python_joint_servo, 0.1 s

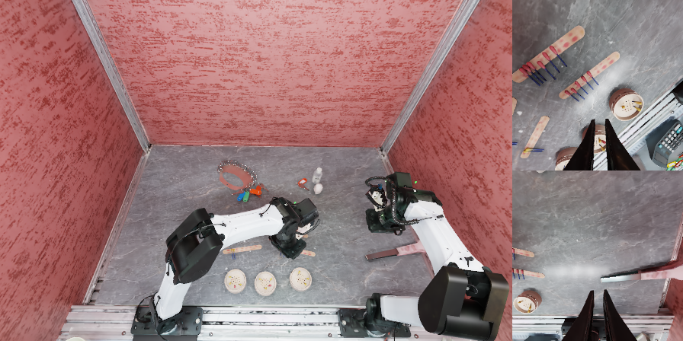R joints -8 76 59 -61 -3 -8, 255 -336 136, 21 0 -98, 0 -100 0, 12. L joints -59 115 90 -56 9 -14, 188 -64 78, -6 -20 -98, -72 -67 19, 13. Camera -124 56 882, 63 -1 -77, 1 -100 1
right.servo_j([-0.147, 1.333, 1.026, -1.065, -0.045, -0.136])
right.gripper.move(0.012)
left.servo_j([-1.029, 2.011, 1.564, -0.975, 0.159, -0.243])
left.gripper.move(0.013)

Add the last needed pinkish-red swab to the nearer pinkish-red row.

right.gripper.move(0.014)
left.servo_j([-1.042, 1.859, 1.407, -0.857, 0.190, 0.008])
left.gripper.move(0.014)
